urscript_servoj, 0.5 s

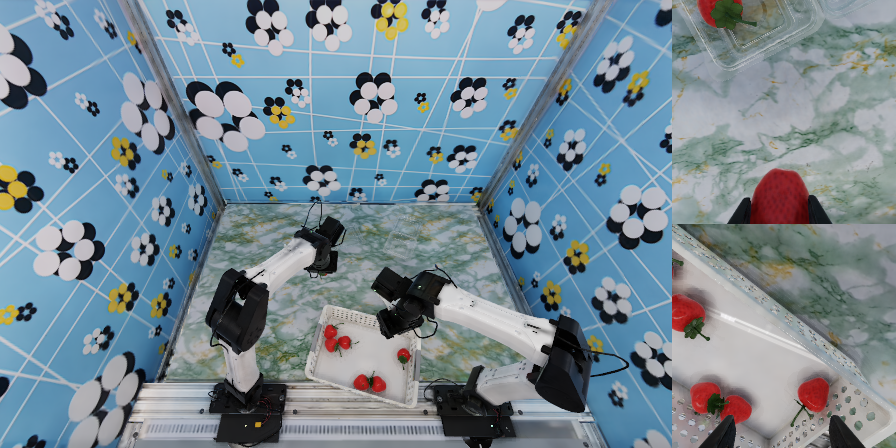R joints 53 83 65 -66 -3 30, 155 -88 129, 2 12 -99, 38 -92 -10, 55. L joints -31 105 82 -50 -8 -26, 360 114 109, 31 -3 -95, -7 -100 0, 33. Camera -108 68 900, 64 0 -77, 1 -100 0
servoj([0.9202, 1.4446, 1.1379, -1.1539, -0.0504, 0.5298]) # right
rq_move(104) # right
servoj([-0.5491, 1.8290, 1.4377, -0.8783, -0.1360, -0.4544]) # left
rq_move(164) # left

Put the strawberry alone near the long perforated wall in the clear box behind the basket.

servoj([1.1430, 1.6576, 1.2205, -0.8966, -0.0455, -0.1618]) # right
rq_move(102) # right
servoj([-0.3967, 2.1793, 1.8094, -0.7260, -0.0341, -0.2184]) # left
rq_move(176) # left
